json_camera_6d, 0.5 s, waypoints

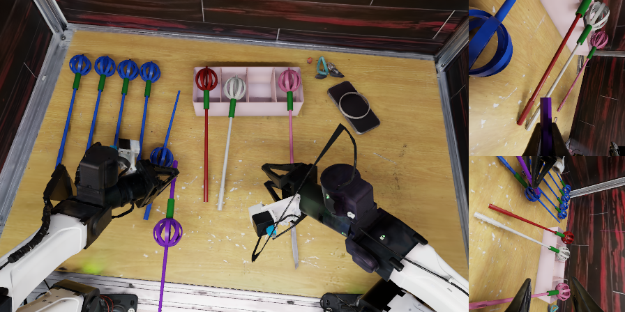R 69 41 688, -67 -35 65, -12 -81 -57, 40. L -140 41 798, 69 -24 69, 48 -56 -67, 11. Camera 846, 2 -40 -92
{"right": {"position": [0.069, 0.041, 0.688], "rotation": [-0.730, 0.462, -0.504, -0.122, -0.814, -0.569], "gripper": 0.040}, "left": {"position": [-0.140, 0.041, 0.798], "rotation": [-0.546, -0.791, 0.274, 0.479, -0.564, -0.673], "gripper": 0.011}}

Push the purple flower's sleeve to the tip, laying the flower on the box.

{"right": {"position": [0.074, 0.042, 0.689], "rotation": [-0.729, 0.512, -0.454, -0.177, -0.782, -0.598], "gripper": 0.040}, "left": {"position": [0.029, -0.010, 0.760], "rotation": [0.059, -0.879, 0.472, 0.180, -0.456, -0.871], "gripper": 0.009}}
